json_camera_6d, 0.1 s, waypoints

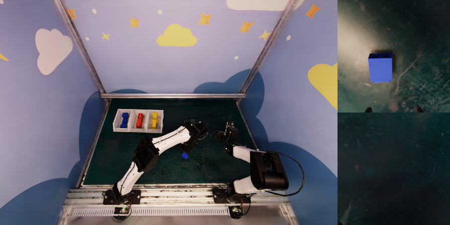R 393 151 964, 20 -21 96, 97 21 -15, 97. L 120 233 861, 4 61 79, 69 -59 42, 40. Camera 908, 0 -63 -78
{"right": {"position": [0.393, 0.151, 0.964], "rotation": [0.172, -0.955, -0.241, 0.965, 0.212, -0.152], "gripper": 0.097}, "left": {"position": [0.120, 0.233, 0.861], "rotation": [-0.725, -0.529, 0.442, 0.688, -0.594, 0.418], "gripper": 0.040}}

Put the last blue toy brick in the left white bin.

{"right": {"position": [0.392, 0.150, 0.963], "rotation": [0.173, -0.954, -0.243, 0.965, 0.214, -0.151], "gripper": 0.097}, "left": {"position": [0.112, 0.242, 0.860], "rotation": [-0.721, -0.542, 0.432, 0.693, -0.563, 0.450], "gripper": 0.039}}
